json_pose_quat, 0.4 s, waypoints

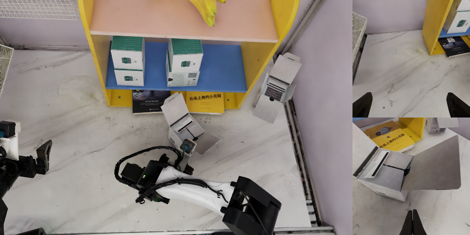R 247 -114 115, 64 -49 -59, -59 -80 2, 0. L 257 304 243, 87 -14 -48, -16 -99 0, 94. Camera -4 -15 950, 42 -8 -90, -3 -100 8
{"right": {"position": [0.247, -0.114, 0.115], "rotation": [0.152, 0.848, -0.273, 0.428], "gripper": 0.000}, "left": {"position": [0.257, 0.304, 0.243], "rotation": [0.041, 0.857, -0.072, 0.509], "gripper": 0.094}}

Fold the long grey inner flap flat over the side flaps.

{"right": {"position": [0.234, -0.153, 0.124], "rotation": [0.142, 0.840, -0.246, 0.462]}, "left": {"position": [0.257, 0.304, 0.244], "rotation": [0.041, 0.856, -0.072, 0.510]}}
